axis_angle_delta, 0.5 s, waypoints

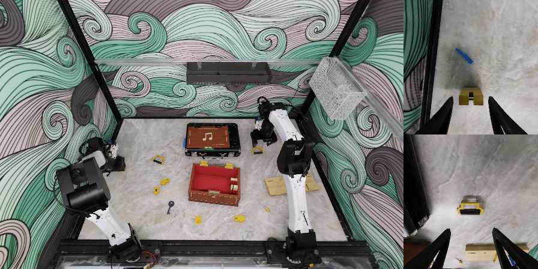R 479 -263 72, -1 0 -100, 11 -99 0, 73. L 363 463 46, 42 5 -91, 11 -99 0, 59. Camera -139 40 871, 65 1 -76, 0 -100 0

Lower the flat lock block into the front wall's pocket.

right position: 0.1 0.0 0.1; rotation: -0.47 -0.48 0.74 0.3; gripper: 7.4
left position: -0.2 -0.2 -0.3; rotation: -0.04 0.21 -0.98 0.6; gripper: 1.9
